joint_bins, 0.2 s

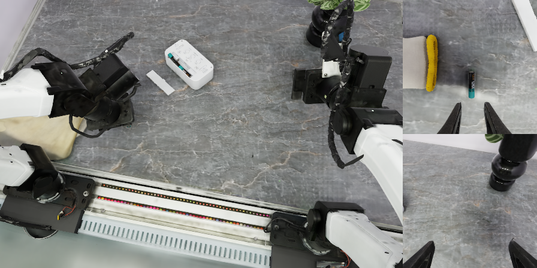R joints 7 61 31 -6 -6 -4, 328 -249 144, 79 20 -58, 24 -97 0, 91. L joints -41 68 34 -40 -10 -61, 187 178 49, 31 -4 -95, 33 -93 15, 26. Camera -104 -73 710, 39 8 -92, 18 -98 -1

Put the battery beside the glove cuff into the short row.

128 128 128 128 128 128 254 127 142 131 133 129 128 75
